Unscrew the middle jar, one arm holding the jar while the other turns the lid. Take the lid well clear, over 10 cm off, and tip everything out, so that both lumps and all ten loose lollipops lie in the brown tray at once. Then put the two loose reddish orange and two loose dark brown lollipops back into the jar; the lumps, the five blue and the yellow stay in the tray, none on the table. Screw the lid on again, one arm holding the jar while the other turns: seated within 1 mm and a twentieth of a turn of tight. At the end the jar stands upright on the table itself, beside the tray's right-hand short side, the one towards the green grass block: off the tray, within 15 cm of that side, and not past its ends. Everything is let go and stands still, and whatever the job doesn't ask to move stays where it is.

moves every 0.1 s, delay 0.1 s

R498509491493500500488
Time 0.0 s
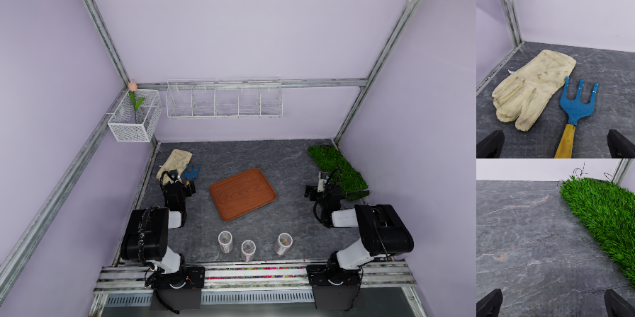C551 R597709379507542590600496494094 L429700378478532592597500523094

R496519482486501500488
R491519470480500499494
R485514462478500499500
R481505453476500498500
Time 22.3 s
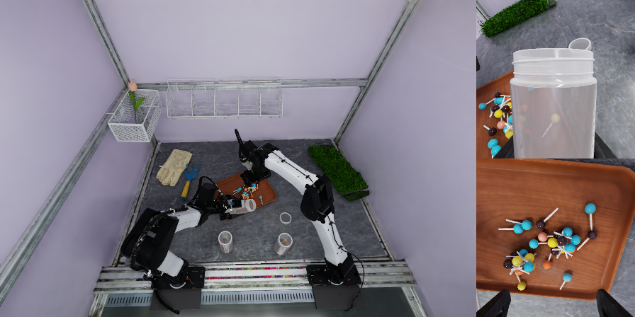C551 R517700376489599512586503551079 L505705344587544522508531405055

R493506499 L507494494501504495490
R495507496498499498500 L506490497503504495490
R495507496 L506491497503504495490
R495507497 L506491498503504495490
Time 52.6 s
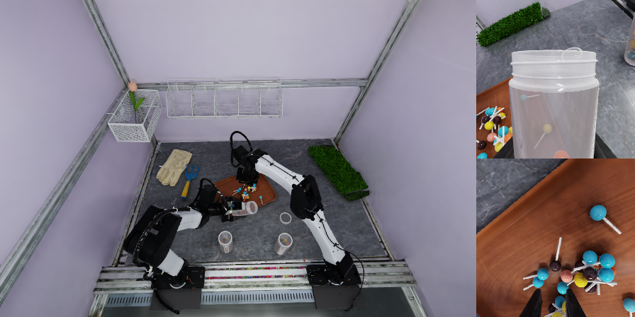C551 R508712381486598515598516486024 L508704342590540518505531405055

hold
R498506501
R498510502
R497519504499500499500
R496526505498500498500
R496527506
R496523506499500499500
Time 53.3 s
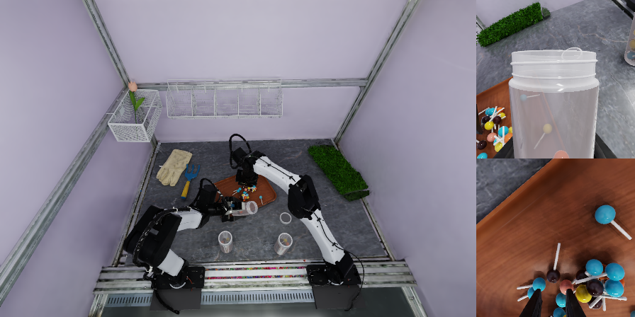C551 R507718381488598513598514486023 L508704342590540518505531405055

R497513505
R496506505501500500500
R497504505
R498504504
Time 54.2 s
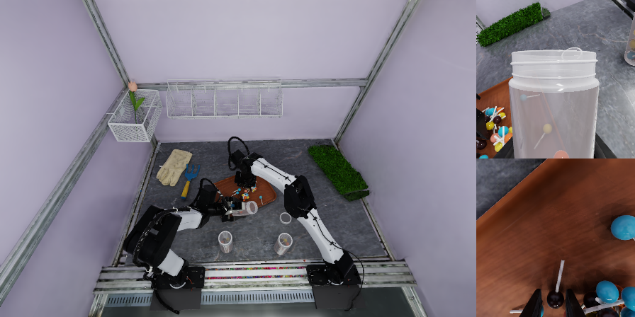C551 R506722382489599512598513486023 L508704342590540518505531405055

R501504501
R501504501
R500504501
R500504501
R500503501
R500503500
R500502501
R500501501
R500501501500500500485
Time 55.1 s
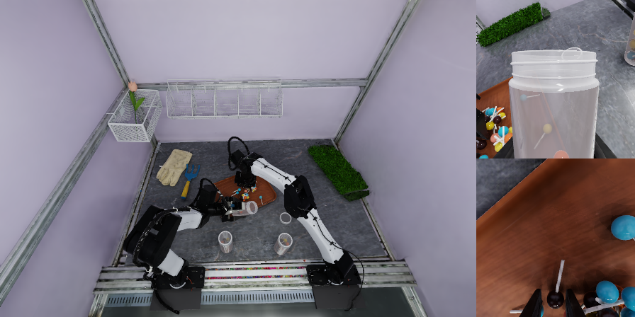C551 R506722382489599512598513486023 L508704342590540518505531405055

R501501500500500500485
R500500500500500500492
R499500500500500500495
R499500500500500501495
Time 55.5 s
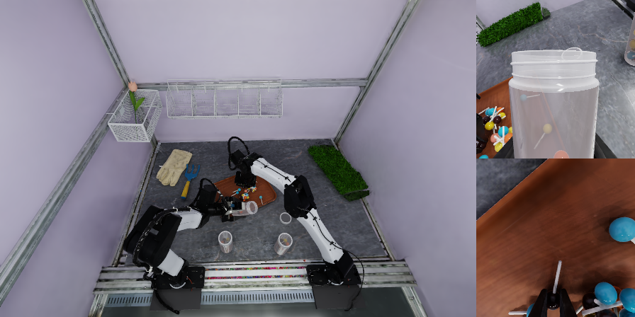C551 R507723383490599512598512486013 L508704342590540518505531405055

R499500500500500501495
R503496495498500499504
R506492491496500498500
R504481493497501499500
R501469495498503501500
R496453494502506508500
R493439493505510514500
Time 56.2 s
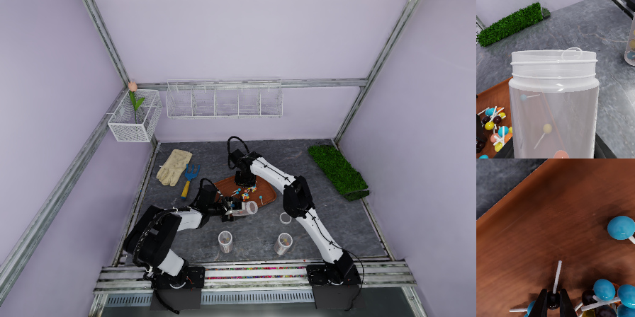C551 R506721383490599511598511485013 L508704342590540518505531405055

R497429479506515519500
R497413472508518524500
R502402460510521528500
R502399453510523530500
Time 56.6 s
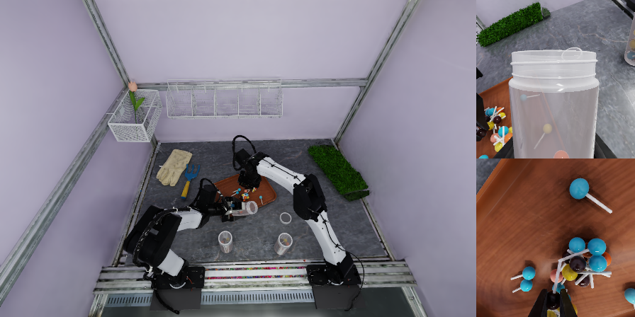C551 R511712375484598513594519472013 L508704342590540518505531405055

R505411445509522529500
R507423444508522529500
R510440446507520526500
R511451449506518524500
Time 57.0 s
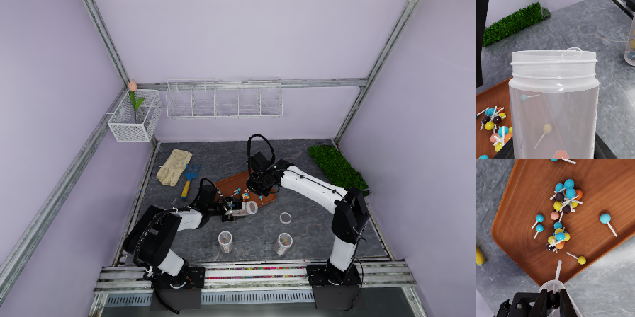C551 R516692358467591525581541457013 L508704342590540518505531405055

R508459459506515521500
R507465466506513518500
R501473477507510516500
R496480483507507514500
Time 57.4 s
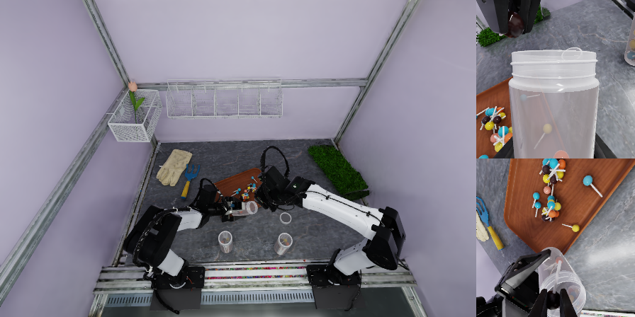C551 R519685343458585532568553449013 L508704342590540518505531405055

R491489491506504511500
R488494497505502509500
R491495499504501506500
R494498499502501503500
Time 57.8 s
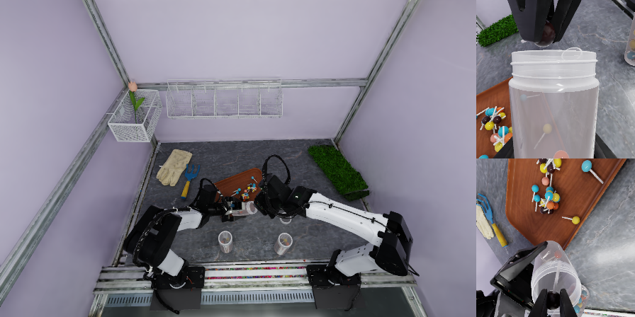C551 R518688340455582534564557448013 L508704342590540518505531405055

R496497498
R498493497502501503500
R499489497502501503500
R500487497502501504500
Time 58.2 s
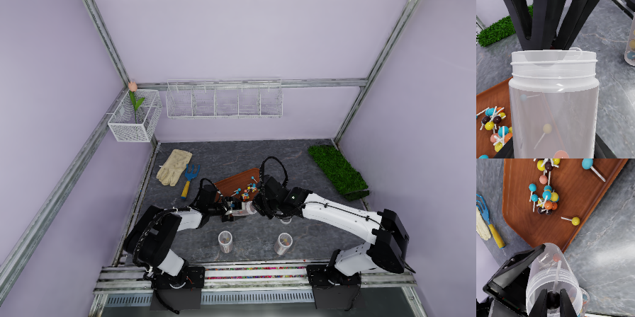C551 R516691340455583534564556448013 L508704342590540518505531405055

R500487497502501504500
R500486497502501504500
R500487497502501504500
R500488498502500503500
R501490499502500502500
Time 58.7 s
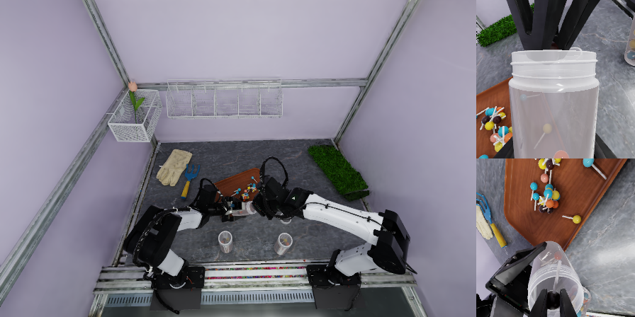C551 R516689340454582535563558448013 L508704342590540518505531405055

R501495500
hold
hold
hold
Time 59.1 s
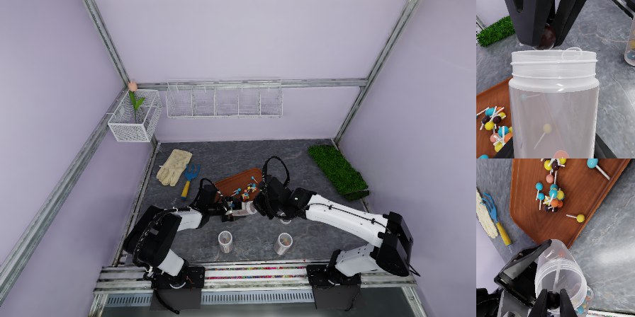C551 R516687340453581536562559449013 L508704342590540518505531405055

R500500500500500500514
R500500500500500500511
R500500500500500500507
hold
